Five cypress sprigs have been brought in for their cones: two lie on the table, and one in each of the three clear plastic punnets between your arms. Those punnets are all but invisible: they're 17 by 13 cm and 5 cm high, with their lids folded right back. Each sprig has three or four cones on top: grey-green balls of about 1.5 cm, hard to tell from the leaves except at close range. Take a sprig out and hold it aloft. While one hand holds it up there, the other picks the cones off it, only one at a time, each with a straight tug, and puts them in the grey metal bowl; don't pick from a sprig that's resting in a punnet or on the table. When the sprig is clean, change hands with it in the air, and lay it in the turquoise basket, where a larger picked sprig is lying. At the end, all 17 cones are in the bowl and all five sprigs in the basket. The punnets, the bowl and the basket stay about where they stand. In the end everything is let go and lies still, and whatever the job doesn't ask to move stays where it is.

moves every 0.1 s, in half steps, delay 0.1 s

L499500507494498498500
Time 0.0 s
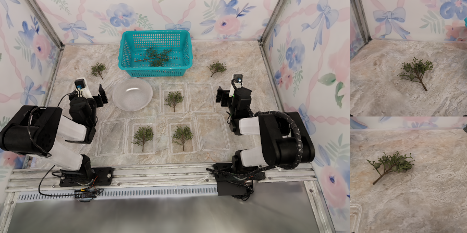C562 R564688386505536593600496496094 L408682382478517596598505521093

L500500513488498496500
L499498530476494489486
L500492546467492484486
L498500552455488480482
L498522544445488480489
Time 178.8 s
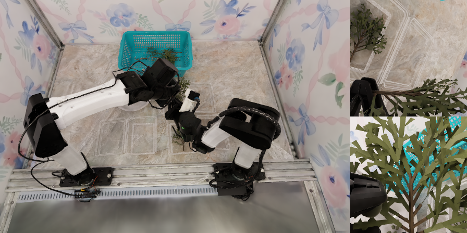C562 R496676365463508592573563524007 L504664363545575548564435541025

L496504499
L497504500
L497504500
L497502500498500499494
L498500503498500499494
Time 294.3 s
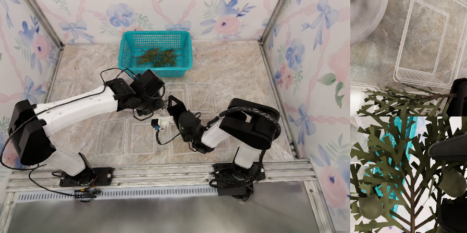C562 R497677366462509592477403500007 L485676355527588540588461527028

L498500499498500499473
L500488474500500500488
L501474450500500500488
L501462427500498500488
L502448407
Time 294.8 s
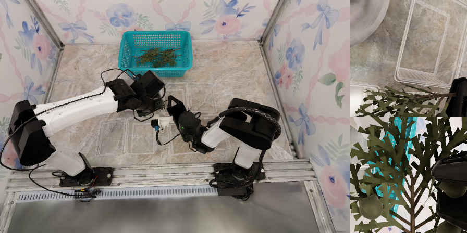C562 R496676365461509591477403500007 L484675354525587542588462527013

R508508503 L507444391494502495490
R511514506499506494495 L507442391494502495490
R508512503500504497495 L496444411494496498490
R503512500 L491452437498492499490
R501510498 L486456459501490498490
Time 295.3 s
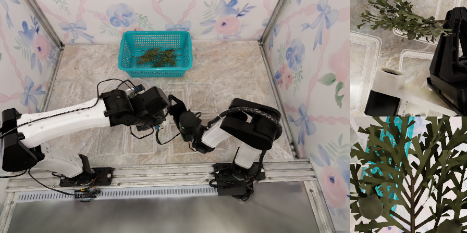C562 R497676366462508592478402500007 L488668335528588538589462523013

R500504497 L475466506504492501490
L470470542506496502490
L466472573508500503490
R500504497 L469472582506508505490
R500504497 L477474581506516505490
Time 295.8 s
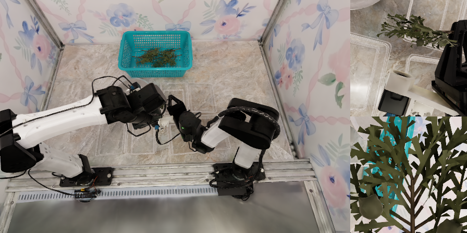C562 R497676366462508592478402499007 L483666339524589539589464527013

R500504497 L494480553505516504490
L493488551506520505490
L490488558506520505490
L484488576508520503490
L490484561507514501490
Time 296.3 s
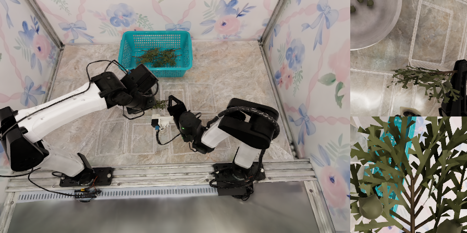C562 R497677366462508592478403500007 L477666352522590539593469521013

L488488554509518502490
L481492556509520502490
L471498569509520502490
L480498555509514502490
L479504547508518503490
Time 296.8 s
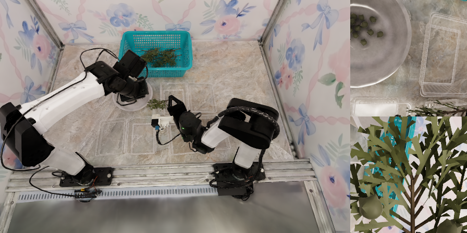C562 R497677366462508592478403500007 L469668365520590539595472516013

L474510543508520503490
L459522552508520506490
L466522540506514505490
L472530536506516505490
L472532539506518505490
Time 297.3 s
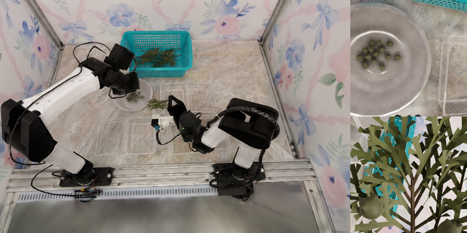C562 R497677366462508592478403500007 L460673373519590540597476508013

L463540547508520506490
L472530539508514503490
L484538536508516503490
L494546536509518505490
L494556541509518505490
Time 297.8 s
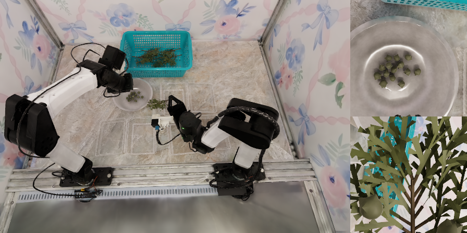C562 R497677366462508592478403500007 L453681379518590540598479502013

L496562538509516505490
L506550535510514503490
L515538530512512501490
L516524528510510500490
L514518524510508500490
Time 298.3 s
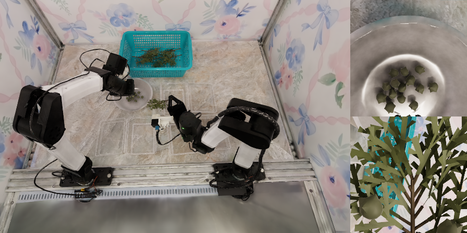C562 R497677366462508592478403500007 L451694383517591539598484494013

L512516520508506499490
L512516514507506501490
L510516513504504501490
L510516513504504501490
L510510510
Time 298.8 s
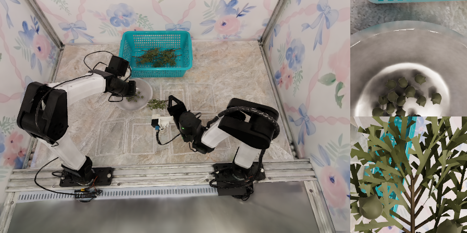C562 R497677366462508592477403500007 L452698385518590540598485490013

L509510507
L509512507504504501490
L509510507
L508508506
L506502505
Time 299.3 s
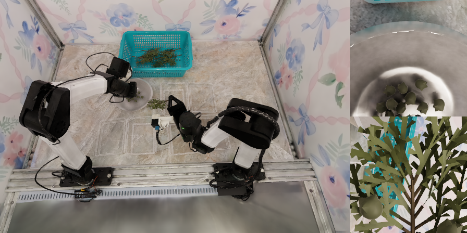C562 R497677366462509592477403500007 L452700386518589541598485489013

L506500505
L508500503
L506500502
L503500502
hold
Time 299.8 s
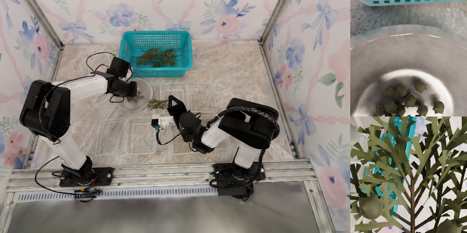C562 R497677366462509592477403500007 L453700387518589542598485489013

hold
hold
hold
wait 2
L500500500498500499514
L500500500498500499512
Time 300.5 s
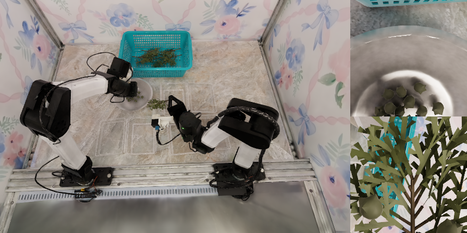C562 R497677366462509592477403500007 L453700387518589542598485489014

L500500500500500500510
hold
hold
hold
L498482499500498497500
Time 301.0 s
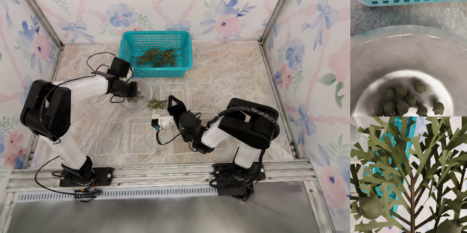C562 R497677366462509592477403500007 L453700387518589542598485489025

L498464496499496494500
L497422490497490488500
L499378489496484482500
L516342480500480474500
L527334468499476472500
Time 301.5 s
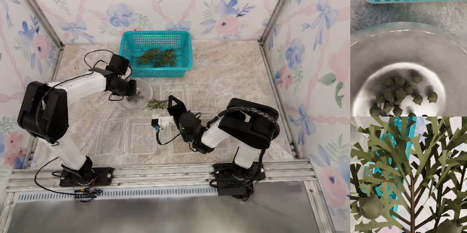C562 R497677366462509592477403500007 L453693386519589540598482492025

L552368439492474471500
L576400420487474472500
L581434416484476475500
L570446427486474479500
L557448443492472481500
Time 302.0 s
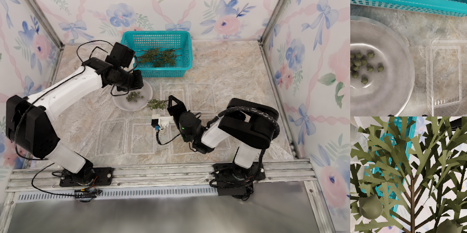C562 R497677366462509592477403500007 L468672376529587540594467501025

L532454466497474485500
L527450465500474484500
L536448457500476484500
L546444447501476483500
L546446435500476480500
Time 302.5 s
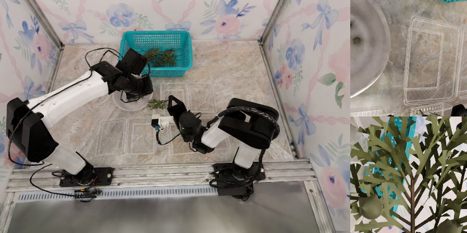C562 R497677366462508592477403500007 L478669366531587539591462513025

L536450429500474480500
L518458438501474483500
L515490451500476484500
L512522469497476488500
L508526483497480490500
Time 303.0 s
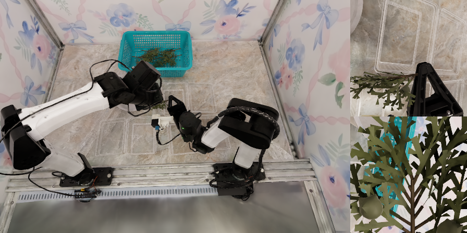C562 R497677366462508592477403500007 L488665353537584541586453519025

L509518507502484491500
L514510521505488491500
L512514527505490494500
L508518522502492497500
L506516518501494498500
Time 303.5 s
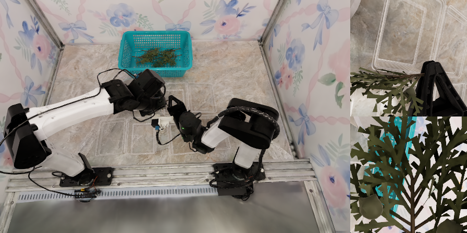C562 R497677366462508592477403500007 L490670353537583542584451524025

L504512518502494497500
L502512520501494498500
L501514518501494498500
L499510514
L499508514
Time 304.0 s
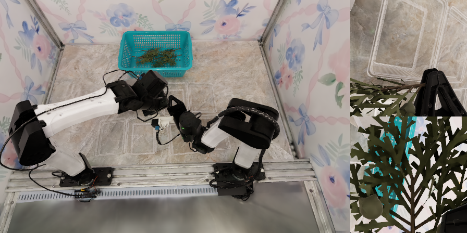C562 R497677366462508592477403500007 L492673355537583542583451525025

L497506513
L496506512
L495506509
L495504506
L495504506
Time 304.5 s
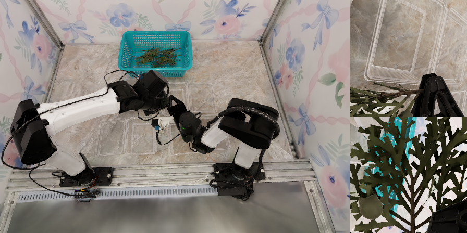C562 R497677366462509592477403500007 L492674356537582543583450525025

L493504505
L493504505
L495504503
L496502502
hold
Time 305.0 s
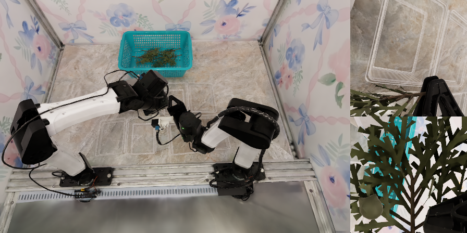C562 R497677366462509592477403500007 L492674356537583543583450525025

hold
hold
hold
L500500500500500500476
L500500500500500500476
L499486476500500500489
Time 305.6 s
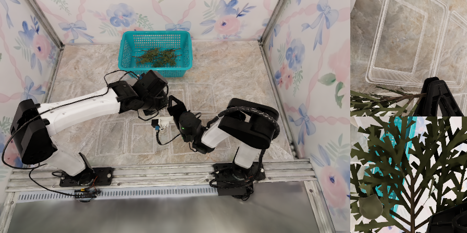C562 R497677366462509592477403500007 L492674356537582543583450526012

L498472450500500500489
L496460428500500500489
L494446407
R508508506498506496495 L500440390495506496490
R516520512496510492495 L503454406492508497490
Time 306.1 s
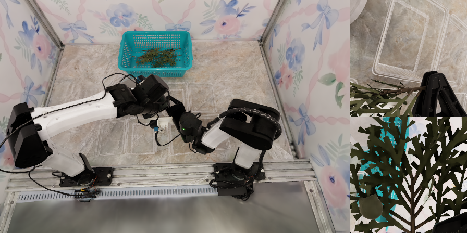C562 R496675365460507591480402498007 L492669347535582546583450526012

R508514506498506493495 L492456425494502498490
R499510502 L488454437
R496508499 L490450444
R496504499 L494446452
R494498498 L481458505504498501490
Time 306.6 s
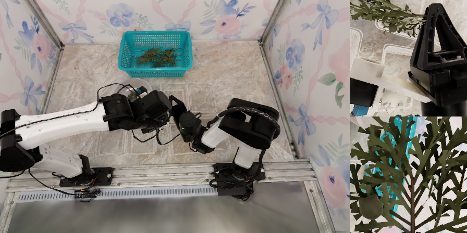C562 R498677366463509592477403500007 L493665334536583542584451525012

R494496498 L471470546505502507490
R496496499 L466476575505508509490
R497496500 L471482582506514512490
R497496500 L481488576505522514490
R496496499 L493490551503524510490
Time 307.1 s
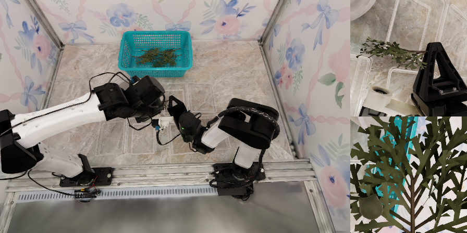C562 R498677366463509592476403500007 L485663347530584545585455526012

R497496500 L490492548503526510490
L485492555504526508490
L480492571505526509490
L488490554505522507490
L484496546506526505490
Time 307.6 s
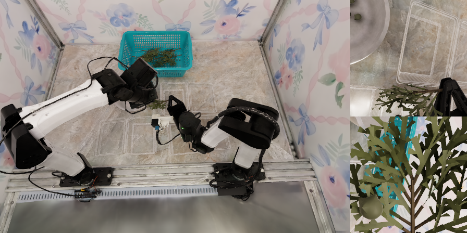C562 R497677366463509592476403500007 L479666359526587542590463521012

L475500544508526506490
L464510553507526508490
L468512541507522508490
L468528528503524510490
L466538521503526510490
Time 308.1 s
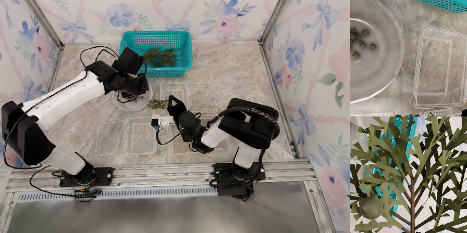C562 R497677366463509592476403500007 L470668369524587543594467513012

L456544524504526511490
L464532523505520507490
R500498500492500519495 L476536524508522506490
R500498500486502535495 L486544527509524507490
R500498500481502551495 L483560532508526509490
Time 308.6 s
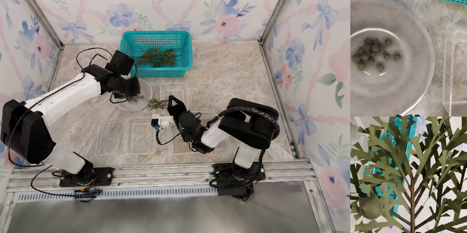C562 R497677366463509592479402501007 L461678372521589541597475506012

R498498499484502543495 L491544528508520506490
R498498499476504560495 L505542527509520505490
R500500500472506572495 L517534526510520503490
R500500500468506579495 L519540525509518505490
R500500500471506569495 L515536520508514503490
